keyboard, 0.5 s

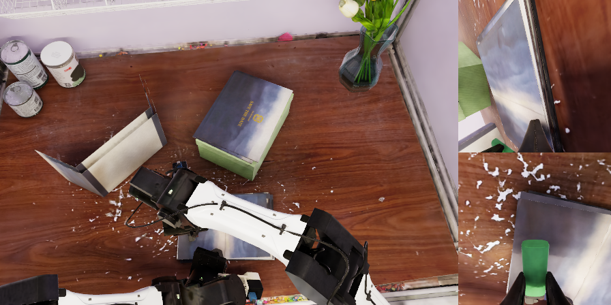R -101 820 225, -4 99 11, 98 2 19, 23. L -43 849 160, 23 71 67, -21 71 -67, 0. Camera 874, -2 90 43, 100 2 0

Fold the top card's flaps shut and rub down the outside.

R> a5 f9 w4 i1 j1 x23
